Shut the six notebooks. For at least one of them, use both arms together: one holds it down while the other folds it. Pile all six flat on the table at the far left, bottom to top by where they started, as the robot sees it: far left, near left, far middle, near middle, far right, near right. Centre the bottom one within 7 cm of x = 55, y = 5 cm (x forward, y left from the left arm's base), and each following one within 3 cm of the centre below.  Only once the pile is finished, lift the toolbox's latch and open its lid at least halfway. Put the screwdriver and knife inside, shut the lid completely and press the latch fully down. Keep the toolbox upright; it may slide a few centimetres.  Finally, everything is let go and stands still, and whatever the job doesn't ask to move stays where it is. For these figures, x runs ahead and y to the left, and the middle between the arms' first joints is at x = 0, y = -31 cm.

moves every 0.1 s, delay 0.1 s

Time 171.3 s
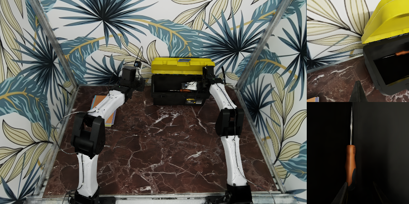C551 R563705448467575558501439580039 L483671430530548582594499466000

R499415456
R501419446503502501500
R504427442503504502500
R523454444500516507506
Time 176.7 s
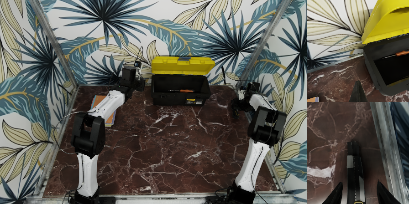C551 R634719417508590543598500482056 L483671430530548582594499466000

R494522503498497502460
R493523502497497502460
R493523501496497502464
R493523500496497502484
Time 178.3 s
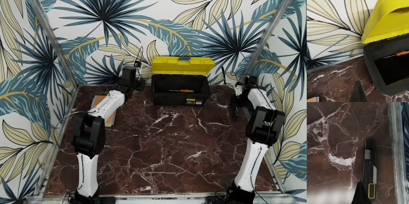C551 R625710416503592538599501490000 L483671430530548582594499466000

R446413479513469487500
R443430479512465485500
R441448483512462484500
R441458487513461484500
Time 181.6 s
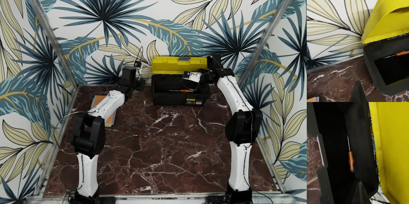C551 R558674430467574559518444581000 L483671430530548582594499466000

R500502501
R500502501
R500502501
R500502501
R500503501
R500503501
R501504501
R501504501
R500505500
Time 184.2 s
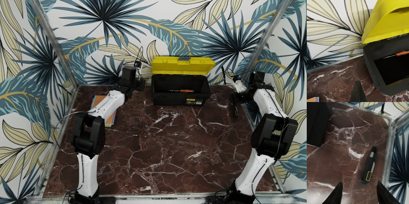C551 R618691409500587550598490517056 L483671430530548582594499466000

R536546514495528508500
R529533514498523505500
R519514511501515502500
R512501508502509500500
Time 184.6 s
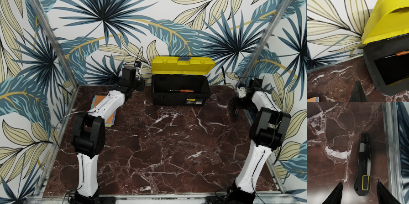C551 R628709411503591540600501491056 L483671430530548582594499466000

R507496505502505499500
R506496504502502498500
R505499502
R505500501
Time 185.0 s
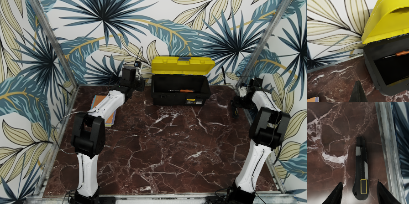C551 R629709413504591542599502486056 L483671430530548582594499466000

R504500501
R503501500
R502501500
hold
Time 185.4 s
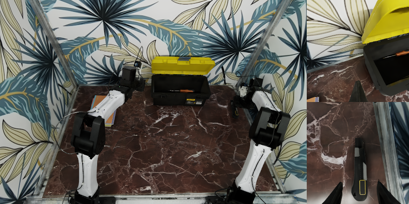C551 R630708413505590542599501486056 L483671430530548582594499466000

hold
R500502498
R499502498
R499502498
R499502498
R499502498
R499501498
hold
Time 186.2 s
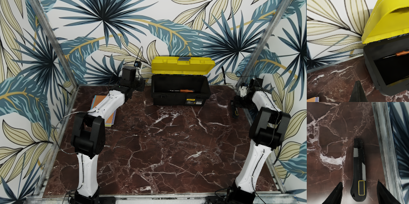C551 R631709413506590542599501485056 L483671430530548582594499466000

hold
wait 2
R501516506
R502532511
R502541514
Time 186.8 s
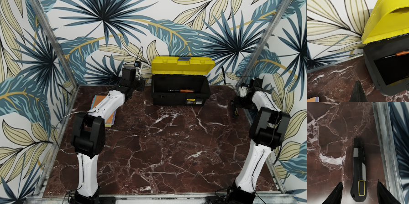C551 R631709413506590542599501485056 L483671430530548582594499466000

R501542514
R500528513
R500515513
R501504512503500499500
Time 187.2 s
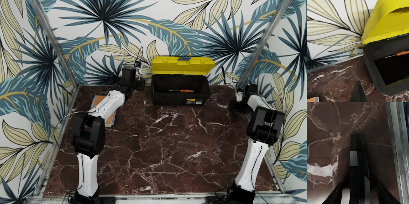C551 R631723416505592540599501485056 L483671430530548582594499466000

R500505509
R499504507
R499504506
R499504505
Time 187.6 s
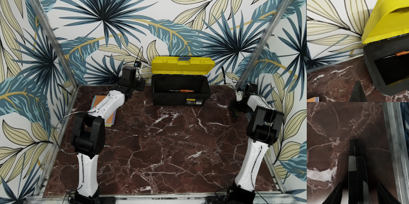C551 R632723417506591542599500485056 L483671430530548582594499466000

R498504505
R498504503
R499504501
R499504500
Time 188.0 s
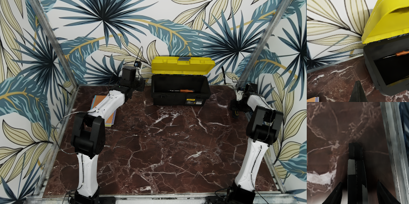C551 R633723418506590542599500485056 L483671430530548582594499466000

R499504499
R498504499
R499504498
R498503495
R497503491
R497503491499500501460
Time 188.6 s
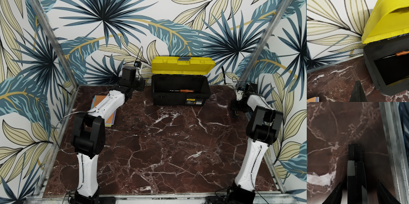C551 R633723419507590543599500485056 L483671430530548582594499466000

R497503491499500501460
R497501489497500501464
R496501489497500501470
R497501489497500501470
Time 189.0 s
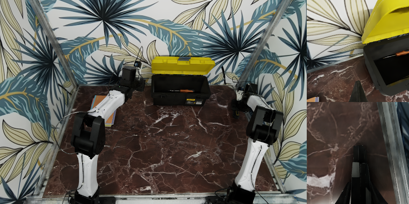C551 R633723419507589544599500484031 L483671430530548582594499466000

R496501489497500501470
R496501489497500501490
R496501489497500501490
R496501489497500501490
R496501489497500501490
R496501489497500502490
R496501489497500502490
R496501489497500501490
R496501489497500501490
R496493488497500501490
R496484488497500501490
R493468486497500501490
R491451485496500501490
R483428484498498500490
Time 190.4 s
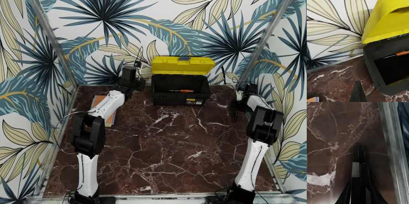C551 R632723418506590542599500484031 L483671430530548582594499466000

R477406487502496499490
R465391490508488495490
R455387492512482492490
R446396489513474489490
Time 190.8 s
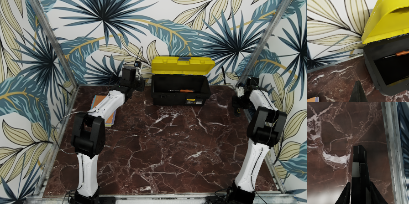C551 R626707414505592539599500488031 L483671430530548582594499466000

R440411485512469488490
R436429482511465486490
R435440482511462485490
R434452487513460484490
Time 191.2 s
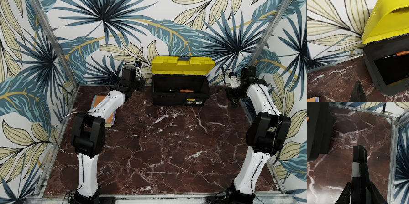C551 R607685411501587549598489517031 L483671430530548582594499466000

R433457493515458484490
R434464504517458485490
R436466515519457485490
R437467526520457486490
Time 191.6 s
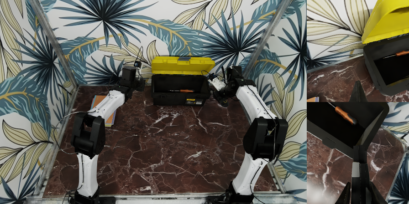C551 R586681409492585552581476553031 L483671430530548582594499466000

R438470533520457486490
R439473544520457486490
R439476548520457486490
R449476541517462489490
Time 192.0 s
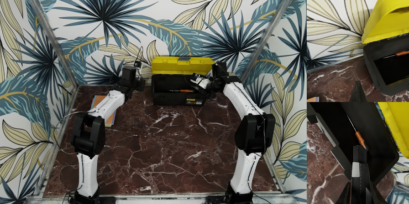C551 R567679420480580556550459576031 L483671430530548582594499466000

R458476530514468491490
R475477512510478494490
R486478500507486497490
R492479494505491499490
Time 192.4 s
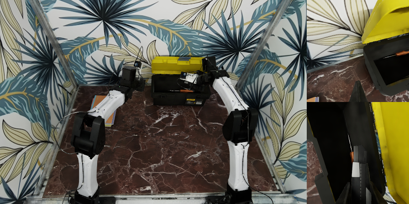C551 R556679431471576558524447582031 L483671430530548582594499466000

R493478495505494500490
R493478496505495501490
R493477496504496501490
R494478496504496501490
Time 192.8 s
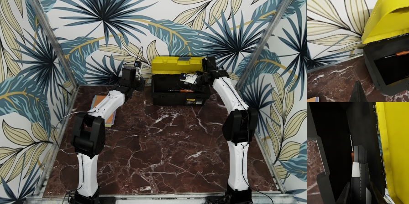C551 R556680431470577557521447582031 L483671430530548582594499466000

R495478497504498501490
R497480499504499501490
R499481499504500501490
R500483500504500501490
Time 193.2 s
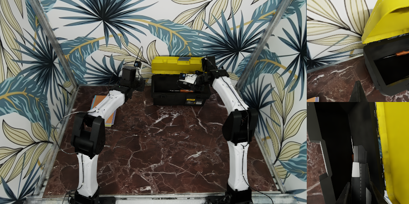C551 R554678430468576557519447582031 L483671430530548582594499466000

R501488500
R501496501
R501503502
R501506502
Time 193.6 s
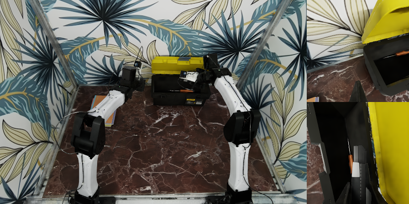C551 R554673430468574559519444581031 L483671430530548582594499466000

R501506502
R501506502
R501506502
R501507501
R501507500
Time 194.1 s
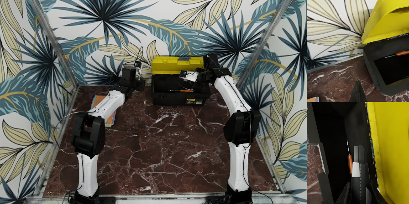C551 R554672430467573560519443580031 L483671430530548582594499466000

R501507500
R501505500
R501503501
R501503501
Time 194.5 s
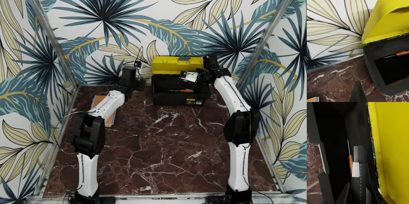C551 R554673430468574559519444580031 L483671430530548582594499466000

R501503501
R501510507
R501518513
R501532525
R501542534
R501546537
R502545535
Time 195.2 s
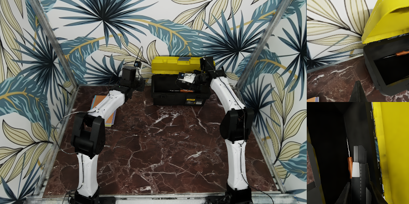C551 R553683436468575558518445581031 L483671430530548582594499466000

R504541528
R505537523
R504536515499500500490
R502536511498499501490
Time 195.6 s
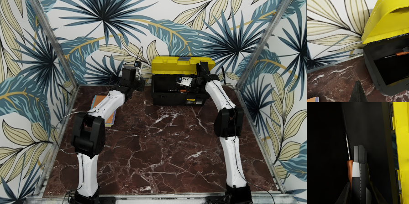C551 R553697444468575558519446582031 L483671430530548582594499466000

R501540507496499500490
R502548501493499500490
R503540499494500500490
R503529499495500500490
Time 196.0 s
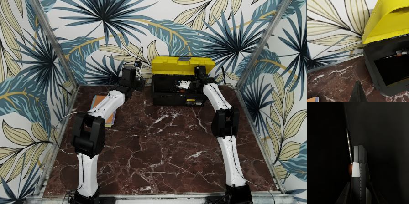C551 R553706447468576557518446582031 L483671430530548582594499466000

R502517499497500501514
R502513500498500501513
R502510500498500501511
R503510499
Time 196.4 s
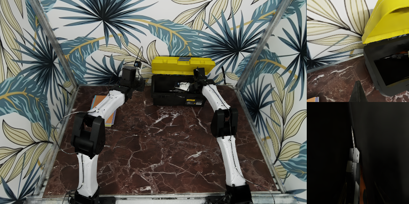C551 R553710446468577555518448584043 L483671430530548582594499466000

R503511498
R503511498
R503504498499500500500
R502496499
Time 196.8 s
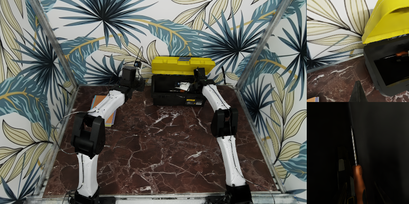C551 R553711447467577555518448584043 L483671430530548582594499466000

R501479498502500500500
R500463498505500500500
R500449493505499500500
R500431489506499500500
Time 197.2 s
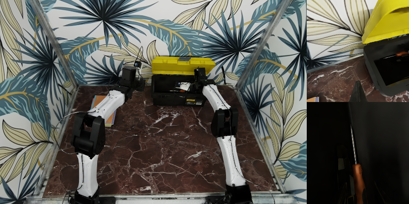C551 R554710446468577555519449584043 L483671430530548582594499466000

R499415478506500500500
R499410466505500499500
R498412453503500499500
R499417448
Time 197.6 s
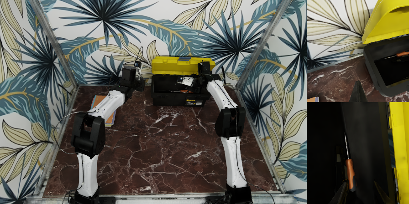C551 R555692441467575558519445582043 L483671430530548582594499466000

R492437457511503494500
R485454467520506489500
R480464478529509486500
R480457493537511485500
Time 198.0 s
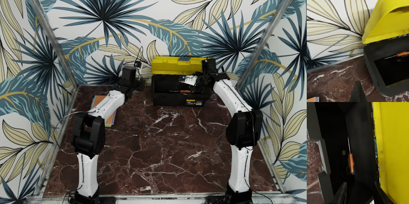C551 R553677426473572563516439577043 L483671430530548582594499466000

R486444503544513485500
R492432506547515485500
R495421506548515485500
R495414504548515485500
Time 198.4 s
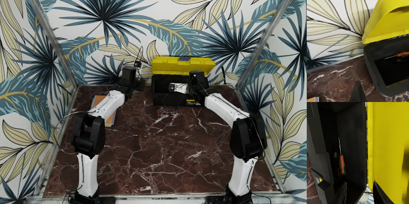C551 R544673424487553584507416554043 L483671430530548582594499466000

R499410514539513489500
R504411523530511493500
R509424530521509497500
R508446533513507499500
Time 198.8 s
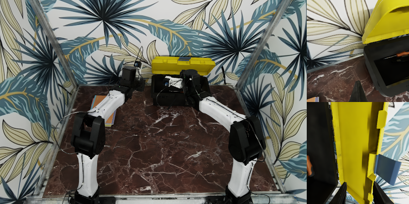C551 R541653429497524597500403524043 L483671430530548582594499466000

R508479531505505498500
R510498530500504497500
R508503524498503497500
R505499519498502498500
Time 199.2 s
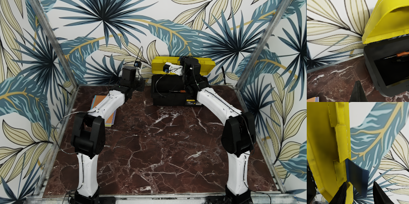C551 R542644440501515599501401515043 L483671430530548582594499466000

R503494510
R502493503
R502497499
R503497499
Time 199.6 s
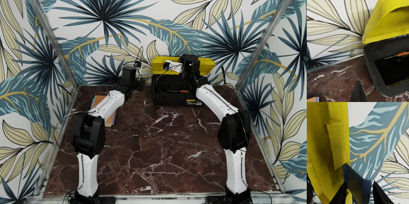C551 R542644444501516599500401516043 L483671430530548582594499466000

R503496499
R503496499
R503495500
R502495500
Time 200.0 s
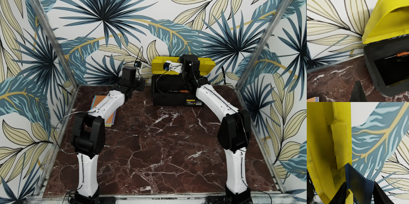C551 R542645444501517599500401517043 L483671430530548582594499466000

R502495500
R502498500
hold
hold
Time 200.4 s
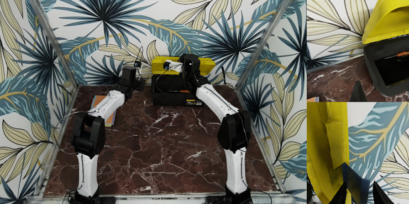C551 R542643444501516599500401516043 L483671430530548582594499466000

hold
hold
hold
hold
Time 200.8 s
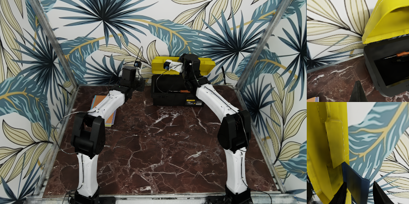C551 R543643444502516599500401516043 L483671430530548582594499466000

R501501499500501500490
R501502499500502500490
R501506495500502500494
R500510491
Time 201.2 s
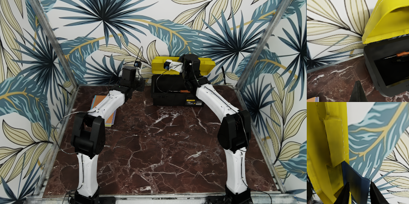C551 R543644444503516599500401516034 L483671430530548582594499466000

R499514486
R500515481
R501521476
R501525473
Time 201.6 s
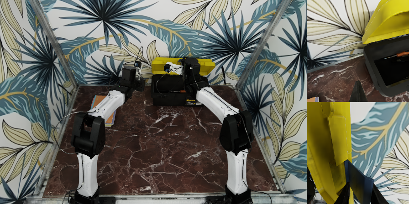C551 R544646441503514599500401514033 L483671430530548582594499466000

R500531469
R499536466
R498539459
R497536454
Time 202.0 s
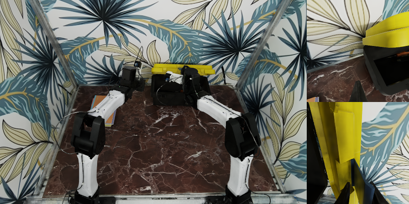C551 R544656432504517599499401517033 L483671430530548582594499466000

R497534453 L508501496500501500500
R497527456505500504500 L517501492500503500500
R498525463508501506500 L530503493499506500500
R497523468511501507500 L543504493499510500500
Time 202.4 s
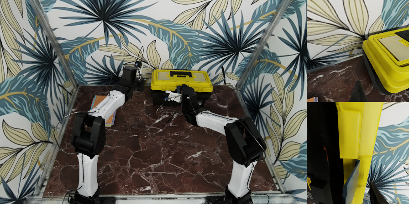C551 R544677418505525597493404526033 L485671429531548582594499465000

R495519476512501508500 L554509495498516501500
R494520484512500508500 L559514498496521502500
R489518491507499502510 L558522498495524503500
R486518492501498496510 L556527496494525504500
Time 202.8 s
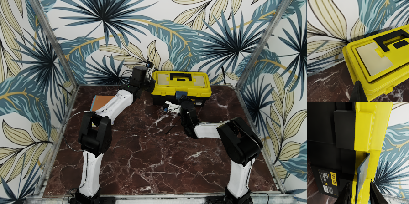C551 R544688411505521598495402521035 L502671428543548577588499452000

R487512492498497491515 L546529493495519504500
R491514492495495487510 L539529492496514503500
R495516494494496490506 L520547486490509506500
R497518496493497493500 L506562483484505509500
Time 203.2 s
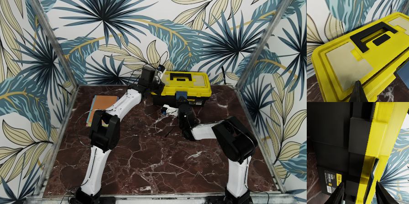C551 R542691410505521598488403521052 L515678428554551567578499438000

R497518498494498496500 L496569481481503511500
R497519499494498497500 L494578478478502512500
R497521502494498498500 L494578478478502512500
R497521504494498498500 L494576478478502512500
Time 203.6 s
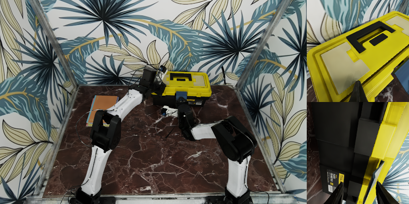C551 R542693410506523597485404524053 L516678427554551566578499437000

R496519506495498498500 L494576479479502512500
R496517507495498499500 L494576478479502512500
R498514509496498499500 L494576478479502511500
R498512511497497500500 L494576478479502511500
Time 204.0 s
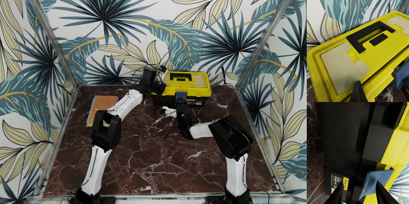C551 R541697412506525597483405526053 L516678428554551566578499437000

R500513512498498500500 L494576478479502511500
R500512512 L494576477478503512500
R500510509 L493576477478503512500
R500507506 L494576477478503512500
